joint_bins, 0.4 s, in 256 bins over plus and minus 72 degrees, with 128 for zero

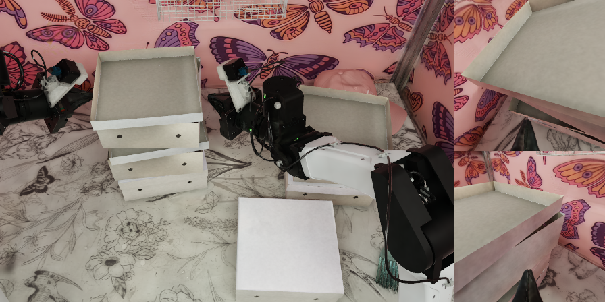R joints 29 113 74 27 -18 -3, 480 22 224, 66 73 -19, 74 -68 -2, 0. L joints 13 104 80 -20 53 61, 479 279 228, 62 -68 -40, -79 -49 -38, 0. Camera -117 1 803, 62 -1 -78, 0 -100 1

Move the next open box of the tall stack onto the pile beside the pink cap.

128 128 128 129 128 128 0 128 128 128 127 128 128 1
